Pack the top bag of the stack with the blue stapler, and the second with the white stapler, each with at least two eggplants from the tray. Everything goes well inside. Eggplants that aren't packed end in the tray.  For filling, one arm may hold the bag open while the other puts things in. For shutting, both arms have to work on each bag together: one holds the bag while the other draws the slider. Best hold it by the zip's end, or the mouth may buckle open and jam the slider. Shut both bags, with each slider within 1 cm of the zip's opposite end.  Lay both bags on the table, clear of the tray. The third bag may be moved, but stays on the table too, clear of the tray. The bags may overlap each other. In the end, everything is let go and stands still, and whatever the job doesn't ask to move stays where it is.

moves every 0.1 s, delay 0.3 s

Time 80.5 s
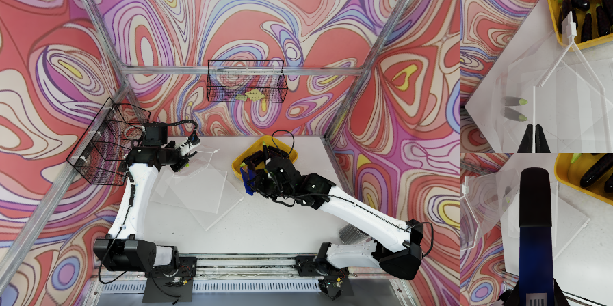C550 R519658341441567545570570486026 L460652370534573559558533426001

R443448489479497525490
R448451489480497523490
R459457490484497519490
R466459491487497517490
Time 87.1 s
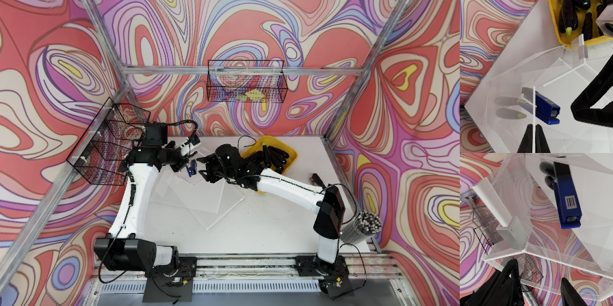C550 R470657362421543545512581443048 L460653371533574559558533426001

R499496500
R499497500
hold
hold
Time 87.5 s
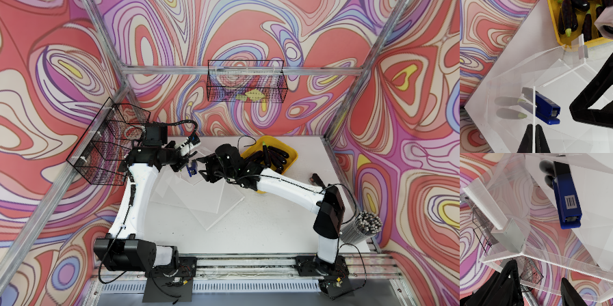C550 R469656362421543545512581443048 L460652371534573559558533426001

L499502500
L499502500
R506504495 L499502500
R511508489 L499502500
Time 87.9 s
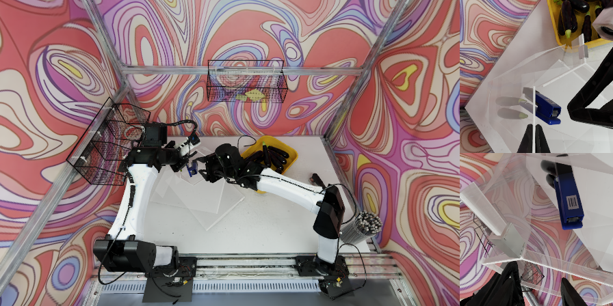C550 R469656362421542545511581443048 L460652370534573560558533426001

R520504483 L499502500
R528491478501499502500 L499502500
R532472482504494504500 L499506500501500502499
R535466487505489505500 L499510501502500503499
R535479500504480503500 L499518501505500505499
R538499512503474500500 L499522502508500507499
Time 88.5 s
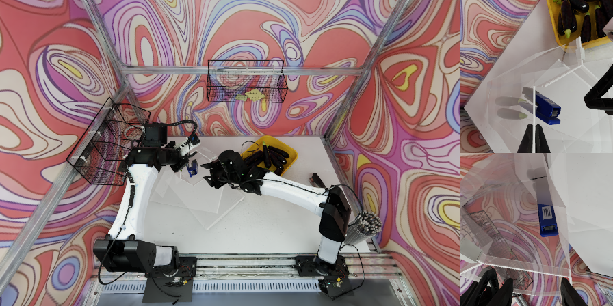C550 R475662359424547544515579441048 L460652370534573559558533426001

R537518518502468499495 L497525504511500509499
R534528513500463500495 L497524507513500511499
R525535509498462503494 L496522510515499511499
R520537508496462506500 L496521511515499512499
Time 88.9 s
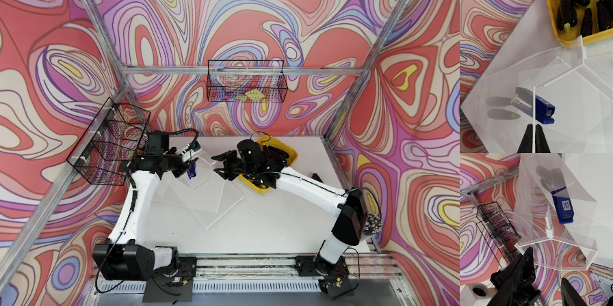C550 R487655364417542537517582446048 L460660368533572560558535426001

R513526511497466510500 L495517512515499511499
R509513515499470514500 L495512512514499511499
R503504517501475515500 L496504513513499509499
R499502518502479514500 L497499511511499507499
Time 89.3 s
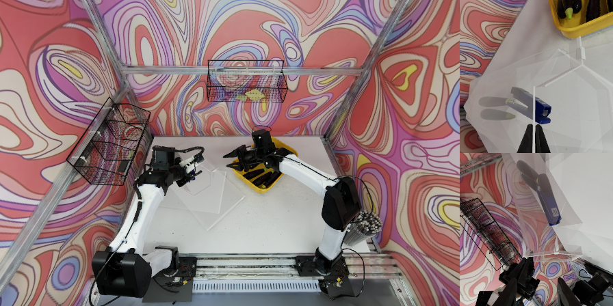C550 R497667375410543512531580448041 L460672367529570566554545429001

R497501512502484511500 L497494510509499506499
R497501507501487509500 L497493508507500505499
R499500499500490507500 L498493507505500504499
R500498497500492505500 L499494505504500504499
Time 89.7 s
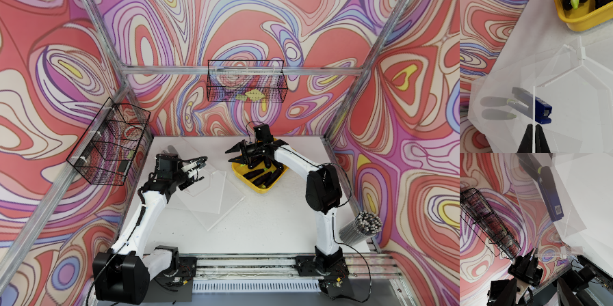C550 R498672386406533495531583454041 L460676368525566571552552433001

R502497495499494504500 L499495505503500504499
R502497495499495503500 L499495504503500504499
R503498494499496503500 L499496504503500503499
R503499495499496503500 L499496503
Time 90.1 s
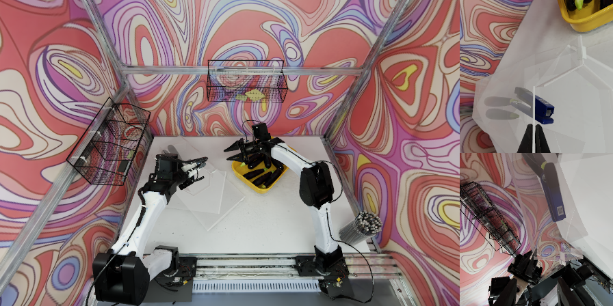C550 R497673389405529489530585457041 L459676369524565573552555434001

R503499495499496503500 L499497502
R503499495499496503500
R503500496499497502500
R502501497
